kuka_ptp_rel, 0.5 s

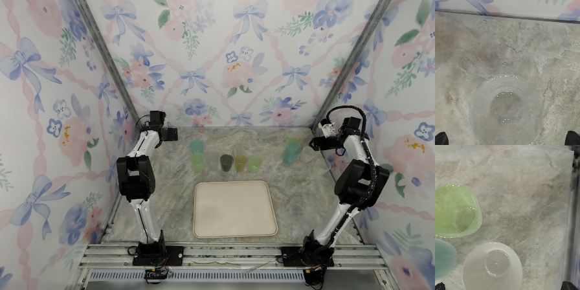R joints -25 116 102 -44 -21 -30, 489 -464 150, 60 12 -79, 20 -98 0, 88. L joints 4 118 101 -33 -1 0, 552 344 141, 64 5 -77, 8 -100 -1, 92. Camera -123 58 873, 64 1 -77, 1 -100 0

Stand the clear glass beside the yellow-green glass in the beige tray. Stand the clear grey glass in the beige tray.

R: PTP_REL {A1 -1.12, A2 1.76, A3 2.29, A4 -6.87, A5 -7.90, A6 -15.33}
R: GRIP(86.8)
